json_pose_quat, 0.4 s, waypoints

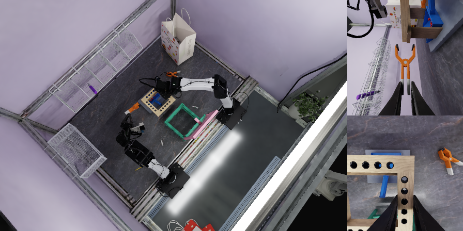R 381 -75 128, 34 -1 -94, -5 -100 0, 28. L 453 193 115, 59 -81 0, -1 -1 -100, 17. Camera -11 290 1498, 18 -20 -96, -74 -67 0
{"right": {"position": [0.381, -0.075, 0.128], "rotation": [0.002, 0.985, -0.023, 0.173], "gripper": 0.028}, "left": {"position": [0.453, 0.193, 0.115], "rotation": [0.215, -0.226, 0.672, -0.672], "gripper": 0.017}}

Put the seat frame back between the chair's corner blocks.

{"right": {"rotation": [0.001, 0.985, -0.024, 0.173], "gripper": 0.000}, "left": {"position": [0.451, 0.207, 0.114], "rotation": [0.207, -0.217, 0.674, -0.675], "gripper": 0.000}}
